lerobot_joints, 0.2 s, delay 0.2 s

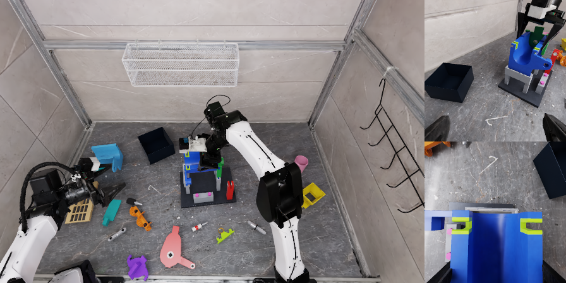R joints 27 120 115 -68 -25 -69, 386 -27 180, 4 51 -86, 98 13 12, 78. L joints 19 58 32 -9 63 31, 288 247 217, 65 -72 -24, -74 -67 0, 94. Camera -115 -77 873, 65 1 -76, 1 -100 0
{"right_j1.pos": 27.0, "right_j2.pos": 120.4, "right_j3.pos": 115.3, "right_j4.pos": -67.7, "right_j5.pos": -25.3, "right_j6.pos": -68.8, "right_grip.pos": 83, "left_j1.pos": 19.0, "left_j2.pos": 57.6, "left_j3.pos": 31.7, "left_j4.pos": -8.6, "left_j5.pos": 63.0, "left_j6.pos": 31.4, "left_grip.pos": 100}

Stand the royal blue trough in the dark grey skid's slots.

{"right_j1.pos": 26.8, "right_j2.pos": 120.7, "right_j3.pos": 112.5, "right_j4.pos": -65.1, "right_j5.pos": -25.7, "right_j6.pos": -68.9, "right_grip.pos": 39, "left_j1.pos": 19.0, "left_j2.pos": 57.6, "left_j3.pos": 31.7, "left_j4.pos": -8.6, "left_j5.pos": 63.0, "left_j6.pos": 31.4, "left_grip.pos": 100}
